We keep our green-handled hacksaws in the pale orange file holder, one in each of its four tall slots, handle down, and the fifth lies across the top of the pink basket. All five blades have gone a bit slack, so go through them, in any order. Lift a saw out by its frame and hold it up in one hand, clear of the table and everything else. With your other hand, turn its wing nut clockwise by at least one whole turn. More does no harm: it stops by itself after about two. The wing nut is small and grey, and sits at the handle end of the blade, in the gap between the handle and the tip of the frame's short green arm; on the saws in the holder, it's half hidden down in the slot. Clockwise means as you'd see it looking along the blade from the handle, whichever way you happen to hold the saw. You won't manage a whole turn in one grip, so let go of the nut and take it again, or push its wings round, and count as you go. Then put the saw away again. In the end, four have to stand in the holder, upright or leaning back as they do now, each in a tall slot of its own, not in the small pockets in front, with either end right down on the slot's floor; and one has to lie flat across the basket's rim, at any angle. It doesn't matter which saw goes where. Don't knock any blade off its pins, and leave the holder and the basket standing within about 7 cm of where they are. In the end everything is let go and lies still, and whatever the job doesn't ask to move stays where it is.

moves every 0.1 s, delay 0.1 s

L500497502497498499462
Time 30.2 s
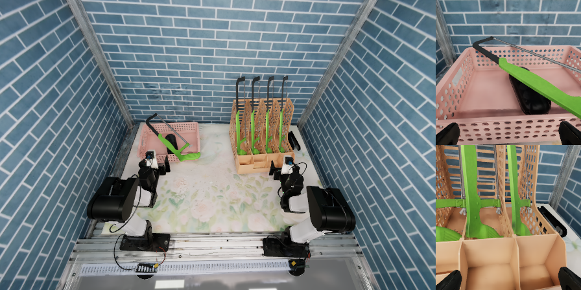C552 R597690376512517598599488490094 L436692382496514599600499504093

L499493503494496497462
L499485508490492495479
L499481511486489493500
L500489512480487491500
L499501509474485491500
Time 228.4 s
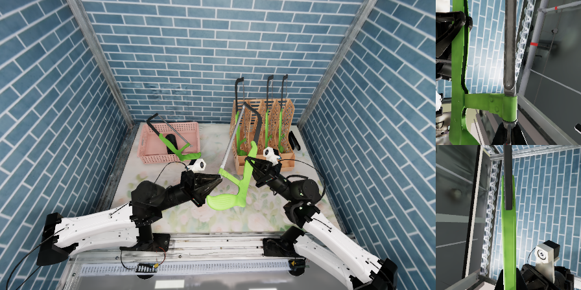C552 R530618332417467544468594511008 L507609309590461517458411518007

R498496500487497471493 L504514499511500530493
R498499500486497470493 L504517499511501530493
R497502500486497470493 L504519499511501531493
R498506499486497473493 L503519499510501528493
R499511498487498477493 L503519497509502524493
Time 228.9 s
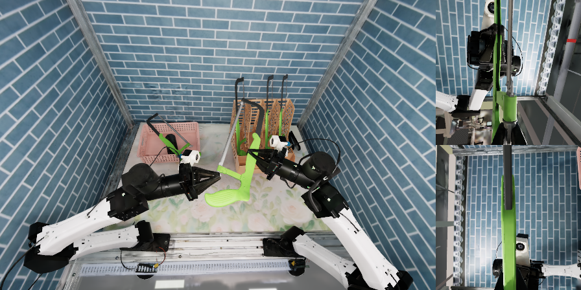C552 R530610332410499544500600501008 L507607309598488515487401507007

R500516498489499482493 L504520497507502519493
R500516498490499487493 L503518498506503514493
R500513499493499492493 L503512498505503508535
R500507499495499496493 L502505498504502503535
R500502498498499498493 L502499498504502500526
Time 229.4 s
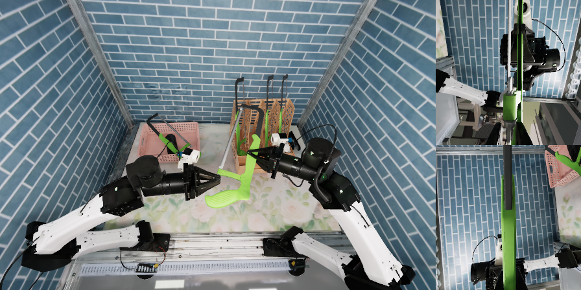C552 R530614332412517544515599492008 L508612309599505514505400504028

R499497497 L501496499504500499500
R499495496 L501495500504500499500
R499494497 L501495501503500498500
R498498497503498507493 L497494502500499492513
R498503497505498513493 L494494500496498485513
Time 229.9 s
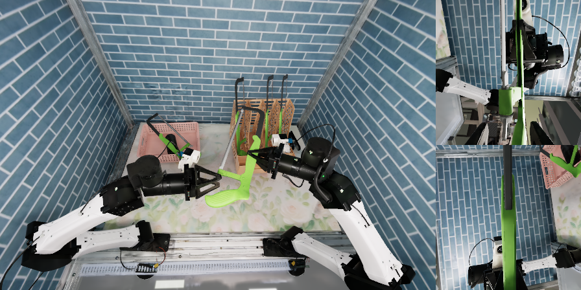C552 R531615332412518544516598491008 L508612308599505513505400501047

R497507498507498520493 L490497499493498479513
R497505498509498525493 L485496499491498475506
R496497501512499529493 L483490499490497471500
R497489500514500531493 L483488500490497469500
R497484499515500532493 L486486501489497468500
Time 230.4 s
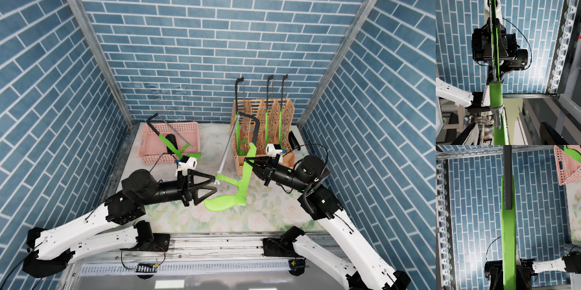C552 R529626333410497544494600495008 L503616307597482515481402508059

R498481497516500533493 L490487501489498469500
R502477497514501527493 L492485501491498475500
R505477498512502525493 L490483502493498476500
R506478498511503524493 L490484503493497477500
R505486498510503524493 L493492503492498479500
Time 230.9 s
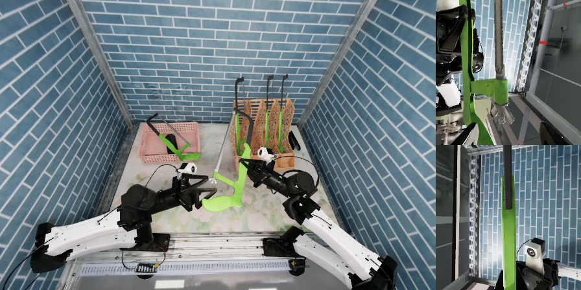C552 R525625333413471540471596505008 L501615307590460518457411515059

R505492499507502519493 L495496502493499484500
R506494500506503518493 L494495503493498483500
R507492499506503520493 L492494502493498482500
R507492497505503517493 L493497502494499486500
R509493498503502512493 L493498503495499490500
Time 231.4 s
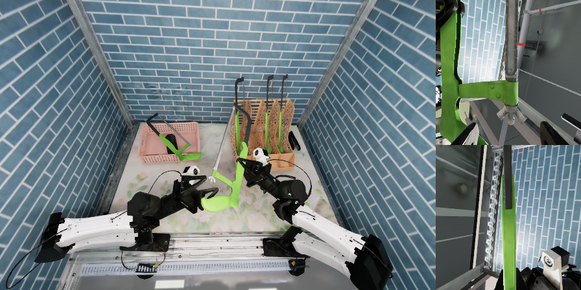C552 R522625334420453537454588513008 L502615307581446522442421519059

R512491498502503509493 L492496503496500493500
R511493498501503508493 L494499501496500495500
R508498500499503506493 L497503501497501498500
R507502502498503504493 L498504501497501499500
R504504502497502502493 L500505501497501500500
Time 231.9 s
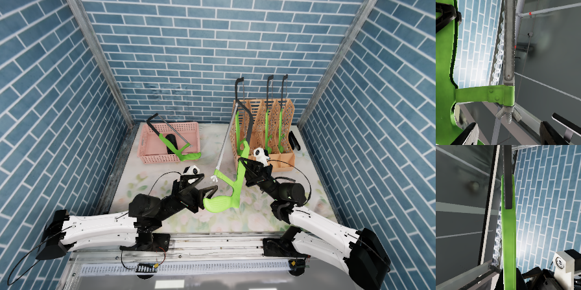C552 R525622333424446536448584517008 L500614308577441524437425520059

R502504501 L500504501
L500503500
hold
hold
R498502500
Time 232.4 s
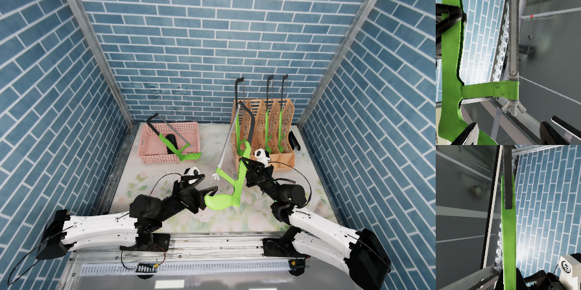C552 R525622333426445538447583516008 L500615308578442525437425522059

R498502500
R498502501
R499502501
R499502501
R499502501
R499502501
R498502501500499501493 L505493501501499498491
R498503501501499502493 L509487501501499496491
R498503501 L511481502501499495490
R500500499502500503493 L512478503501498495495
R502495496503500504493 L504478503501498495491
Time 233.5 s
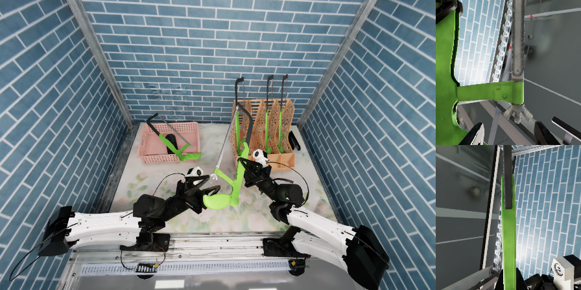C552 R524625334425447539448584514008 L504614308578442525437426523047

R503492495503500504493 L499482501501498495493
R503492496503500504493 L495485500502499496500
R503495498502501503493 L496487500502499497500
R502497500 L497488500502499497500
L497488500502499497500
